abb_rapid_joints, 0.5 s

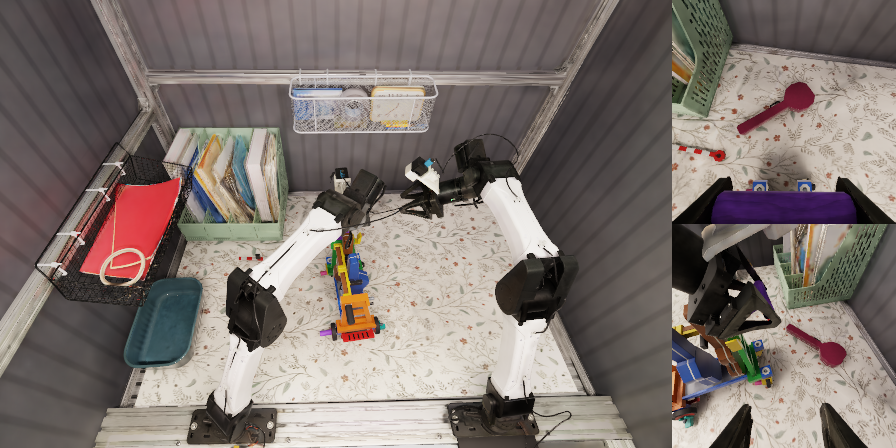R joints 5 120 125 -68 -55 -56, 454 -127 280, 17 84 -51, 98 -21 -2, 46. L joints -39 122 126 -60 -31 -36, 455 36 237, 68 8 -73, 12 -99 0, 71. Camera -107 67 894, 63 -1 -78, -2 -100 0
T_ROB_R: MoveAbsJ [4.9,119.7,125.1,-67.7,-55.2,-56.0], vmax, fine, tool0;
T_ROB_R: g_MoveTo 46.1;
T_ROB_L: MoveAbsJ [-39.4,121.8,125.9,-60.4,-30.7,-36.3], vmax, fine, tool0;
T_ROB_L: g_MoveTo 71.2;

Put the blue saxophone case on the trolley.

T_ROB_R: MoveAbsJ [5.2,118.6,125.2,-68.8,-55.4,-57.0], vmax, fine, tool0;
T_ROB_L: MoveAbsJ [-39.7,125.6,131.9,-60.5,-27.8,-31.4], vmax, fine, tool0;
T_ROB_L: g_MoveTo 30.0;
